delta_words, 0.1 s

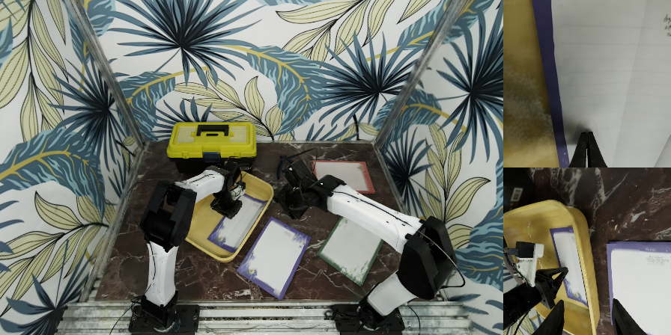R 101 731 420, -37 88 31, 68 48 -56, 46. L -73 865 449, 14 99 -6, 86 -15 -49, 0. Camera 883, 1 78 62, 100 -1 0

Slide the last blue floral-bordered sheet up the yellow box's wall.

R left 51 down 7 near 32 tipnear 2 ccw 7 tipright 1 open 1 L right 20 down 9 near 21 tipnear 5 cw 1 tipright 4
